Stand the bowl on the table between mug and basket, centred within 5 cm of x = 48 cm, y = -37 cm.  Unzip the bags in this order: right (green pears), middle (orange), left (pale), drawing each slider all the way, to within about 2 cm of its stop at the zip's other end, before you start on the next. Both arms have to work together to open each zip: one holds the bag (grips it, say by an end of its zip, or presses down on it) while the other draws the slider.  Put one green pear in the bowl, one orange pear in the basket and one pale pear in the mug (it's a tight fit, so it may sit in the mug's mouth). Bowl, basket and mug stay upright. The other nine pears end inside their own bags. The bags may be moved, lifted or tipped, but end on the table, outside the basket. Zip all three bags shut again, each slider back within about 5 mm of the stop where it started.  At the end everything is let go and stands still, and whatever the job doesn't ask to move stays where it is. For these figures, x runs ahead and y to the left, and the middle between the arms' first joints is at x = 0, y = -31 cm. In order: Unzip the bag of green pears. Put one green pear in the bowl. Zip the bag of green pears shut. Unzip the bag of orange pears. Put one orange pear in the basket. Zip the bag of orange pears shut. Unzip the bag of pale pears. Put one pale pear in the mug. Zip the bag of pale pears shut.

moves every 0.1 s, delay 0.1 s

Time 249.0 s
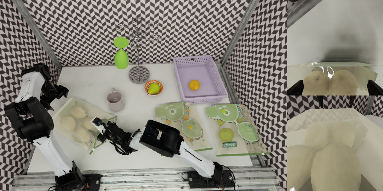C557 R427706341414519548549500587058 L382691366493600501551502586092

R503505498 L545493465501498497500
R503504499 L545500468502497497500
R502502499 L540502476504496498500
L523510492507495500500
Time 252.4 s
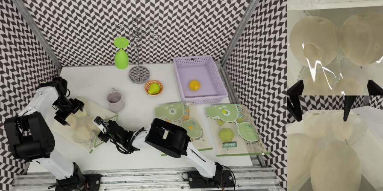C557 R432705340418531549551499586057 L406696347504600498553500585092

R515510490495499492490 L491534498494497504500
R518510488497499495490 L490535497493497504500
R519506487499499498490 L488534499494497505500
R518504487500499501490 L485534501495497506500
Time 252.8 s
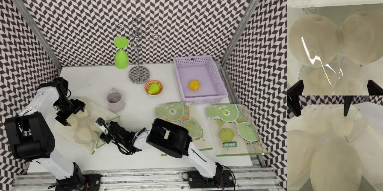C557 R435707338419533548551499586057 L408696346507600496553500585092

R517503487501499502490 L481533503496497508500
R512502490 L477532506497497510500
R507500493 L475531508498497511500
R503499495 L473531509499497512500
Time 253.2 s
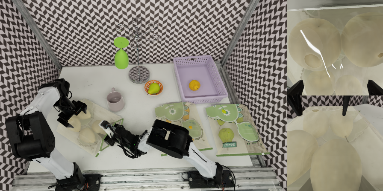C557 R439708336418529548550499586057 L411697344512599493553500585092

R502499495 L473530509499497513500
R502499496 L473530509499497513500
R502499496 L472530510499497513500
R502499496 L473530510499497513500
R502499496 L473530509499497513500
R499498499496499493490 L472530510499497513500
R495497501493499489490 L472530509499497513500
R492496504490499484490 L473530509499497513500
R489498507488499481490 L474531509499497512500
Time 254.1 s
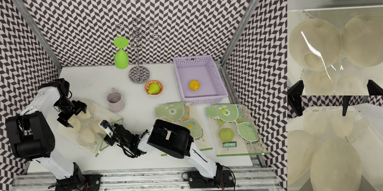C557 R439707336418532548551499586056 L410696344511599493553500585092

R494503505490499483490 L478533506497497510500
R499510500492499486490 L484536502495496507500
R506514494496498494490 L487539500494496505500
R508516493500498499490 L490537500494496504500
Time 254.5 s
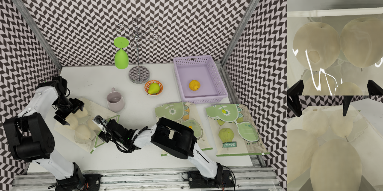C557 R435703338421539547551499586056 L406695347504600498553500585092

R513518491506498509490 L490537499494496504500
R516519490511499518490 L489536500494496504500
R518514490512499519490 L485535502495497506500
R518505489510499517490 L480532505497497509500
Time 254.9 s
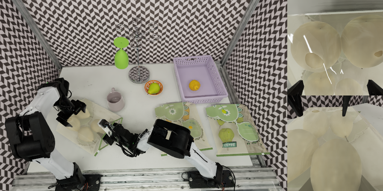C557 R439708336417528549551499586056 L410697345510599494553500585092

R518495488507499511490 L476528506498497511500
R520495487504499506490 L473528509499497513500
R513495490503500504490 L470528511500496514500
R507495494502500503490 L469528512501496515500
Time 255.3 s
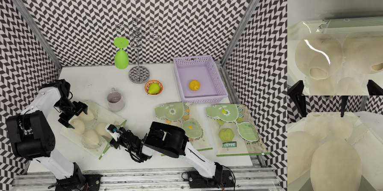C557 R445710333415518549550499587056 L412698343514599491554500584092

R503495497 L468528513501496515500
R502495498 L468528513501496515500
R502495498 L468527513501496515500
R502495498 L468527513501496515500
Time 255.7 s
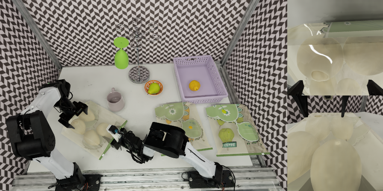C557 R445710333415518549550499587056 L412698343515598491554500584092

R502495498 L468528513501496515500
R502495498 L468528513501496515500
R502495498 L468527513501496515500
R502495498 L468528513501496516500
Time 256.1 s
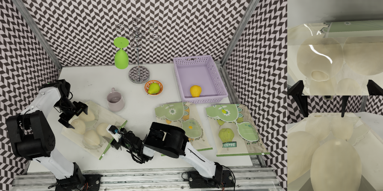C557 R445710333415518549550499587056 L412698343515598491554500584092

R502495498 L468527513501496516500
R502495498 L474522510503496516500
R502495498 L480516508505496516500
R502494498 L489507504508496517500
R502494498 L497498501509495515500
R495494503 L495484502507495513500
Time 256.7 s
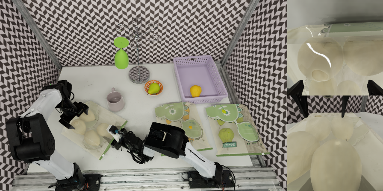C557 R446710332415517549550499587056 L413698342509599495554500584092

R489493507 L493470505505495509500
R479493513500500500490 L490463508505495507500
R473494516 L489459511507496506500
R471498519498499497490 L490470508506496505500
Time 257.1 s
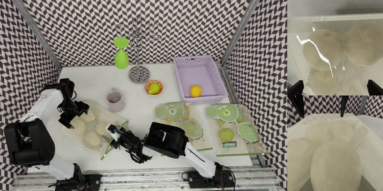C557 R443707334415514550550499586056 L414692342504600496553502585092

R473506518497499495490 L491481505505497505500
R477515516497499493490 L492489506504497504500
R481520515496499493490 L491490508505497505500
R489520511492499486490 L491490510506497505500
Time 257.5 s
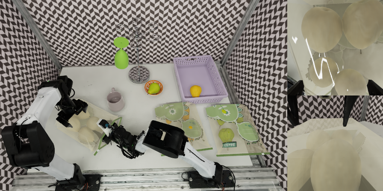C557 R434701338415513550551500586056 L414688341503600495553503585092

R496516506488498480490 L491490512507497505500
R500510503486498476490 L493491511507498504500
R500495502485498477490 L494493509506498503500
R498487503489499485490 L496496507504499501500
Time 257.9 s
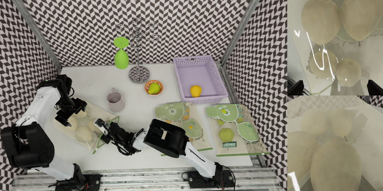C557 R433708339419534548550497586056 L412686342500600498551502586092

R499491502492499491490 L498499505
R505504499496499499490 L500501503
R507510498500499506490
R509510496507499517490
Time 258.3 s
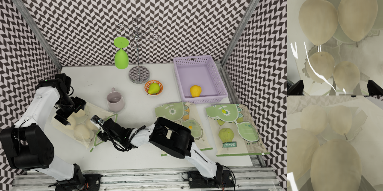C557 R433706339422542547550496586056 L412685343499600500551500586092

R508507496513499526490
R513504492512499525490
R520498488510498520490 L500502499
R524494487506499512490
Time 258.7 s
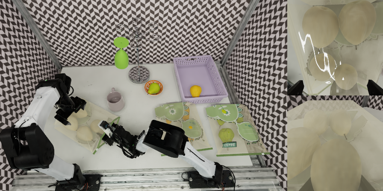C557 R438710337416523549550499586056 L412685343499600501551500586092

R522495488504499507490
R514494491502499505490 L504510500
R509494493501499503490 L508519502
R506494494 L512530503
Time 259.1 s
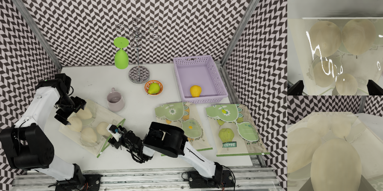C557 R446710334415516550551499586056 L412686344499600501551499586092

R506494493 L515537504
R506494493 L509539504497500500500
R505493492500499500490 L501537504496499500500
R504493493 L496534498494499500500
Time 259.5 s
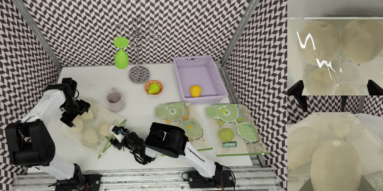C557 R449710332415515550551499586056 L414695344499600499551501586092

R504493493 L495532491491500499500
R501493495 L496526490491500500500
R499493496 L496526490492500500500
R498493497 L496525490492500502500
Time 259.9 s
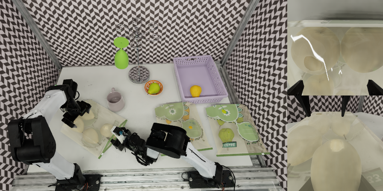C557 R451710331415517550551499586056 L414698345502600498551501586092

R497493497 L496525490492500502500
R497493497 L496525490492500502500
R497493497 L496525490492500502500
R497493497 L496525490492500502500
R497493498 L496525490492500502500
R497493498 L496525490492500502500
R497494498 L496525490492500502500
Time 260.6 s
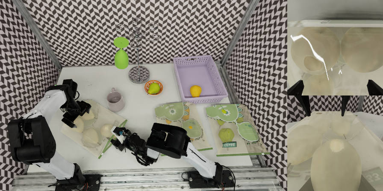C557 R451710331416517551551499586056 L414698345502600498551501586092

R497494499 L496525490492500502500
R497494499 L496525490492500502500
R497494499 L496525490492500502500
R497494499 L496525490492500502500
R498494499 L496525490492500502500
R498494499 L496525490492500502500
R498494499 L496525490492500502500
R498494499 L496525490492500502500
R498494499 L496525490492500502500
R498494499 L496525490492500502500
R498495499 L496525490492500502500
R498495500 L496525490492500502500
R498495500 L496525490492500502500
R498495500 L496525490492500502500
R498495500 L496525490492500502500
R498495500 L491530491491499504500
R498495500 L487535491491499506500
R502495498500499500490 L487534491491499506500
R506495495499500499490 L488534491491499506500
R510496493498500498490 L488534491491499506500
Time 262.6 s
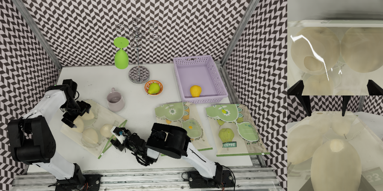C557 R451710331415518550551499586056 L414698345502600498551501586092

R514496492498500497490 L488534491491499506500
R515498493498501497490 L488535491491499506500
R517500494497502496490 L488535491491499506500
R518500494497502496490 L489535490491499506500
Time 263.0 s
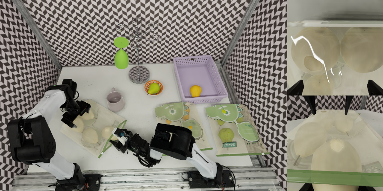C557 R454708327415521548548499587056 L414698345502600499551500586092

R520500495497503495490 L489535491491499506500
R522500495496503494490 L488535491491499506500
R524500495496504494490 L488535491491499506500
R525500495496504494490 L489535490491499506500
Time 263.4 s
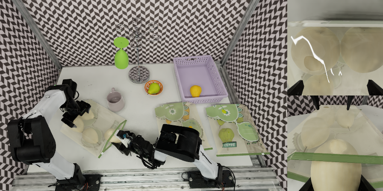C557 R459707323415527545547499588056 L414698345502600499551500586092

R526500495496505494490 L489535491491499506500
R529498494496505493490 L489535490491499506500
R532497493495506491490 L488535490491499506500
R533499494495506490490 L489535490491499506500
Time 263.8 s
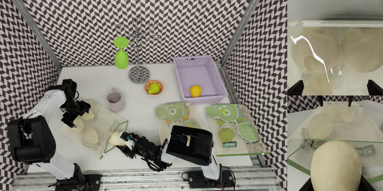C557 R465704318416532543545500589056 L414698345502600499551500586092

R533506495494506488490 L489535490491499506500
R529524501494507486490 L489534490491499505500
R529549503493507480490 L489534489491499505500
R527565505492507476490 L489534489491499505500
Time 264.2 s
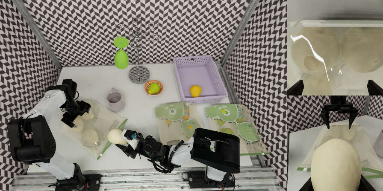C557 R468687315412522542544503590056 L414698345501600499551500586092

R526565505492508476490 L489534489490499505500
R524562506492507478490 L489534489490499505500
R524559506493508479490 L489534489491499505500
R522555506494507480490 L489534490491499505500
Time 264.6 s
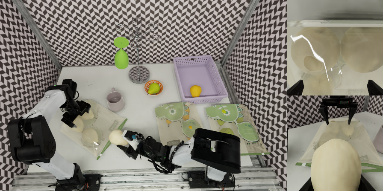C557 R469691315414526543545503589056 L414698345501600499551500586092

R518544505495505483490 L489534489491499505500
R513529504496503488490 L489534489490499505500
R508517502497502493490 L489534490491499505500
R505511501498501495490 L489534489491499505500
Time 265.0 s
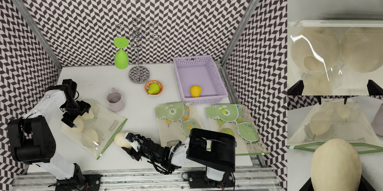C557 R473701315420539545549500587056 L414698345501600499551500586092

R503507501499500497490 L489534489491499505500
R501503500 L489534489491499505500
L489534489490499505500
R499499499 L489534489490499505500
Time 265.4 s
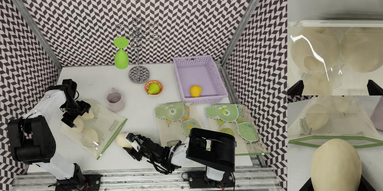C557 R474704316422543545550499587056 L414698345501600499551500586092

R499498499 L489534489491499505500
R499498499 L489534489491499505500
R498498499 L489534489490499505500
R498498499 L489534489491499505500
R499498499 L489534490491499505500
R499498500 L489534489490499505500
R499498500 L489534489490499505500
R499498500 L489534489491499505500
R499498500 L489534489491499505500
L489534489491499505500
R499489502499501498490 L493524492494499504500
R500479505498502496490 L496513495497499504500
R497458513494504491490 L498498497499499503500
R495440520492506487490 L500483499501499502500
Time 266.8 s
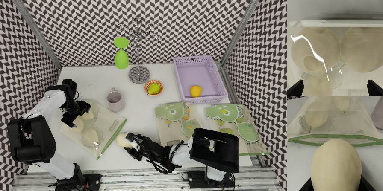C557 R474701316423546545550499587056 L414698345501600499551500586092

R491446537489507482490 L509478495501500502500
R493469548485508475490 L518475492
R502500559481508469490 L536482482500502502500
R508517562479507467490 L549489475499503501500
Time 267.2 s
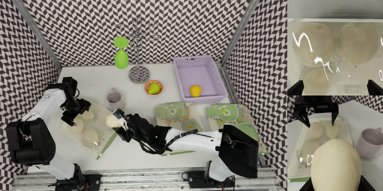C557 R465675333429550550557500582056 L416693345500600501551499586092

R520521559477505469490 L546495475
R526514556477504473490 L537500474497499501500
R528510538480502479490 L519502482497497501500
R526509521483501483490 L507502487498496501500
